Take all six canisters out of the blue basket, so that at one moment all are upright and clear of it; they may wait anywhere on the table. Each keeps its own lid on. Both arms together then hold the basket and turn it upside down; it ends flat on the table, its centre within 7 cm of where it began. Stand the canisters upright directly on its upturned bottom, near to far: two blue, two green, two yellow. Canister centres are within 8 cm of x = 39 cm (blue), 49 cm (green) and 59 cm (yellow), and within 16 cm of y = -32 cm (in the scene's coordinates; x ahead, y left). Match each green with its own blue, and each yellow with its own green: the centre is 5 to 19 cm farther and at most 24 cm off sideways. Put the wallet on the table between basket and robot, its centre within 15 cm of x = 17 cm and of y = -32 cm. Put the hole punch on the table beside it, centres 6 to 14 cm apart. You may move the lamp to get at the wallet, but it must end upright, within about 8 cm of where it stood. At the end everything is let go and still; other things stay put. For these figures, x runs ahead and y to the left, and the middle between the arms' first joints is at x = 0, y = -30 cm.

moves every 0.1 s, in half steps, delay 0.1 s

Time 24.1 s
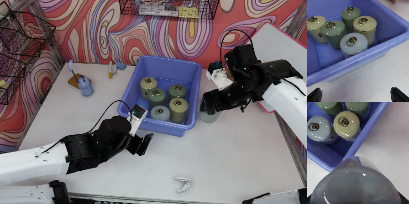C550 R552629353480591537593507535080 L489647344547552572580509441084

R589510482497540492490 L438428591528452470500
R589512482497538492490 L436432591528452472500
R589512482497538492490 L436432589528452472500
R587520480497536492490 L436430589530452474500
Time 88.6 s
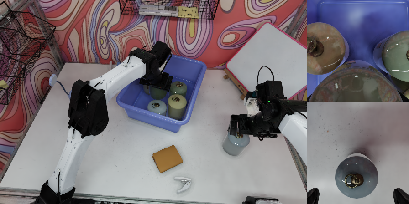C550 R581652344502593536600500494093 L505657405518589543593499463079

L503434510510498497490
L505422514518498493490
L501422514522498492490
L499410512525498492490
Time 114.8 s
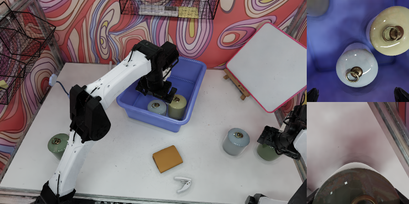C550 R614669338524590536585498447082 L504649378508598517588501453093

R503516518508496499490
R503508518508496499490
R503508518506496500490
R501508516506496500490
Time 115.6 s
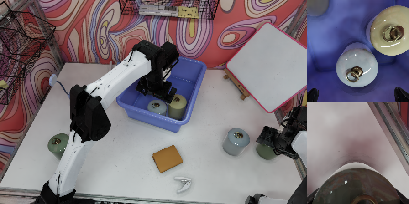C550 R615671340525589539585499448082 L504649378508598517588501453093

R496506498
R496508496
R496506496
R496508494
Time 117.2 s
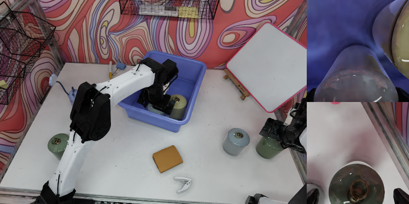C550 R615659341523589540586501449093 L503668378504599511590501456093

R499422492 L505512510506496496500
R495424488 L507494510508498493500
R491424487 L511476515509498491500
R493404492498498498500 L509476511508498493500
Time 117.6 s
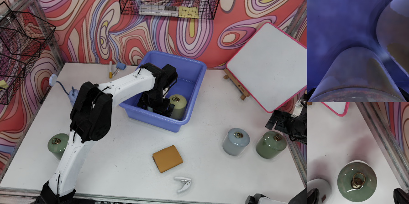C550 R615648341523589540586501449093 L503673377504599511590501457093

R496424494 L507476510508498493500
R474446502498494500500 L505476508506498496500
R455458511496488502500 L504478506506498496500
R438464531500482500500 L502478506506498496500
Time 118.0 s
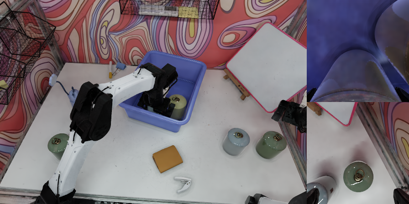C550 R614636342522588542587501451093 L504673378504599511590501457093

R435470541506480500500 L502480506506498496500
R433486543506482500500 L502486504504498498473
R435492547508482499500 L500498502500498500473
R436492553512482499500 L498506500498500502486
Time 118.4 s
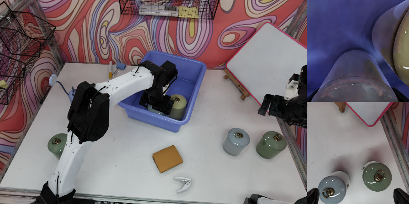C550 R602634349514588545593503464093 L504670379507599514591500458080

R438492557514482499500 L500506500498500502488
R438494557514484499500 L500506502500500502488
R438498559514482499500 L500506502500500502488
R444498552512486499500 L500476502
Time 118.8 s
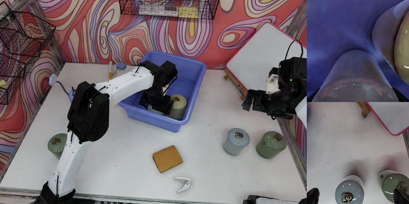C550 R590635356507586551597505477093 L504670378507599514591500458080

R453496547512488499500 L500446502
R457494543512490499500 L502418504
R472492532510494499500 L500436500
R470490534510492499500 L494440494504500500490
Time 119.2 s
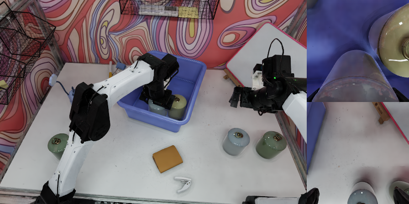C550 R581636363502584554599506487093 L505660380508598516591499458080

R467490537510492499500 L489446489504500502490
R457490541512488499500 L489424491510500499490
R468486534512492499500 L496424500514500495490
R469482536512492499500 L498412504521500490490
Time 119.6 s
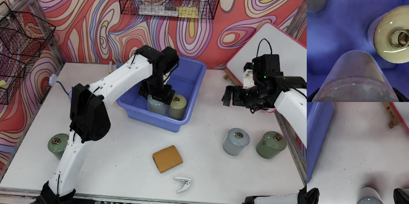C550 R577637366499584554600506492093 L504655379507599516591500458080

R465482539514490499500 L496402500525500490490
R455482545514486499500 L498378500533500486490
R465478539514490501500 L500388500529500486490
R463474543514490501500 L498384500531500484490
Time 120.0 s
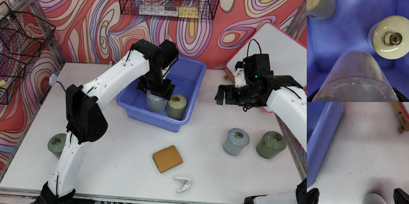C550 R570639370495583556600506499093 L504645379510597523591501458080

R455472547516486501500 L492384501533498484490
R449472550516484501500 L488390501531496486490
R440476554518480501500 L465408492525494488490
R434474559518478501500 L445434486517490491490
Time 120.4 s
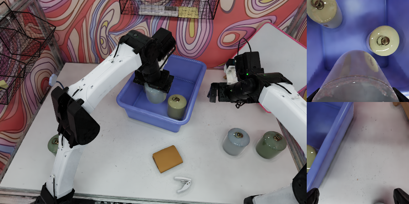C550 R564640375491582557600507506093 L502632379515593533591500459080

R425474566520474501500 L428466479508488495490
R421472570520474503500 L423484484504484496490
R421474570520474503500 L421492492502482496490
R421472568522472502500 L423498492502484496490
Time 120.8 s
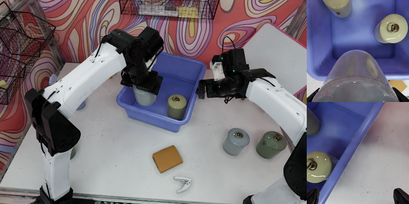C550 R555641381484580558598507516093 L492630373512594532593501462080

R419472568522472502500 L427498487500486494490
R417472566522472502500 L429498483500486494490
R417472568520472503500 L429498483498486494490
R417474566520472503500 L428500481498486494490
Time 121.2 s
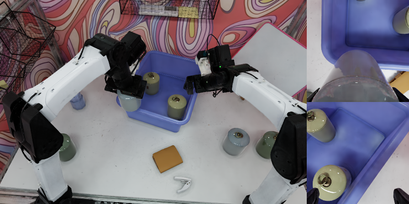C550 R542642391475576559595507531093 L477633369506596527596501472080

R416474564520472503500 L428506479496488496490
R416476562520470503500 L426510475496490496490
R414476560520470503500 L426510475494490498490
R414476560520470503500 L426510475494490498490
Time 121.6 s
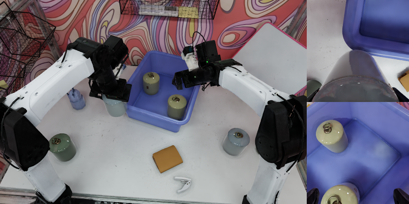C550 R530643400466573559590506544093 L464636365503598522598501482080

R414478558518470503500 L430520475494492498490
R412480558518470503500 L432530471492494501490
R412482557516470503500 L448548476494498500490
R414486552516470503500 L463560487498500498490
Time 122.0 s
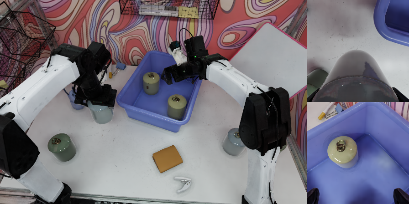C550 R518643410457569558583504556093 L451641360500599515599501490080

R415490548514470501500 L484572497
R417494544512470501500 L494576506506504496490
R432518531508476499500 L503574514510504495490
R451540516504482500500 L505566518514504493490
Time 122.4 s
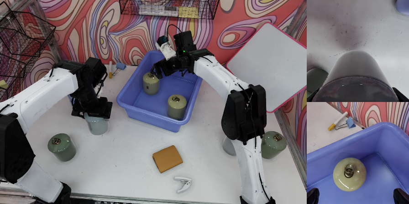C550 R506643419448564557574501567093 L447654356499600510600502490080

R470544502502486498500 L505546520514502493490
R478522504504492500500 L505536520514502493490
R482506503506494502500 L505528520512502495490
R484500503506496502500 L503530514510502495490
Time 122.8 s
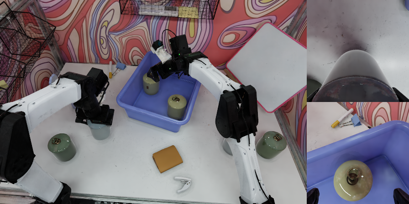C550 R503648420446565553571501571093 L447663357500599511600502490080

R486500503504496502500 L503528510508502497490
R486498501 L501524508506502498490
R486498501 L501520508504502498490
R488498501 L501520508
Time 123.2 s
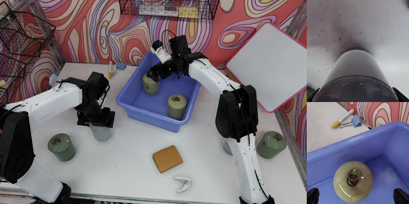C550 R503648420445564554570501571093 L447668358501599514600501490080

R490500501 L500524506
R494502502 L500528502
L498528502
L498522502
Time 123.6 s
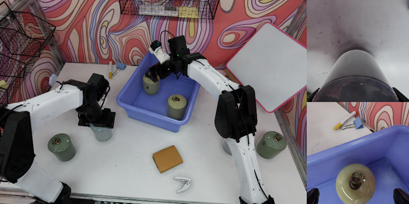C550 R501649420444563553569500572093 L448670358501599515600501490080

R502494502 L500516502
R502488502 L500512502
R502488502 L498510500
R502488502 L498512500
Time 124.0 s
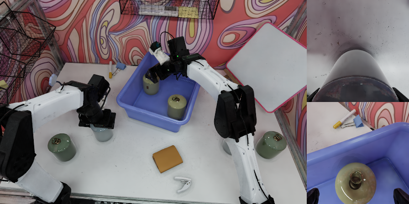C550 R501650420444564553569501572093 L448670358501599516600500490080

R502492500 L498512498
R502496500 L498510498
R502496500 L500508498
R502496500 L500508498
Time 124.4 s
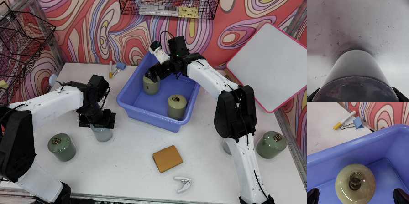C550 R501649420444563553569500572093 L448671359502599516599500490080

R502496500 L500508498
L500508498
L500508498
L498506498
L498508498
L500506498
R490518507498500498500 L500508498
R481538515 L500506498
